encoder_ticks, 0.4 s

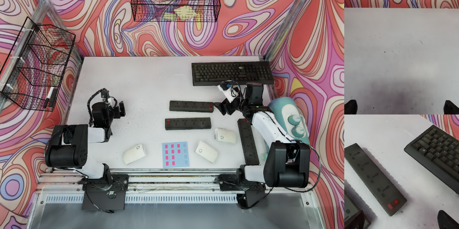R joints -1 77 44 -11 -32 -36, 358 -225 146, 63 51 -59, 69 -71 12, 81. L joints 0 89 21 43 0 1, 378 309 73, 90 2 -45, 3 -100 0, 92. Camera -142 -2 945, 46 1 -89, 0 -100 -1
2038,2927,2548,1928,1688,1644,81,2048,3066,2284,2533,2046,2057,92

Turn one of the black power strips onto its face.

2096,3022,2634,1713,1617,1406,80,2048,3066,2284,2533,2046,2057,92
